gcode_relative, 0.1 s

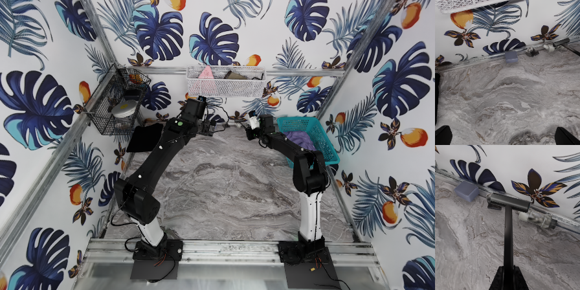R 591 -107 132, 74 39 -54, 45 -89 -3, 9. L 451 142 313, 77 -8 -63, -20 -97 -12, 93. Camera -125 63 881, 63 0 -78, 1 -100 1

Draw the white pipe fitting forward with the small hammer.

T1 G91 G1 X15.3 Y-2.2 Z-0.3 A0.1 B0.4 C-0.7 S0.0
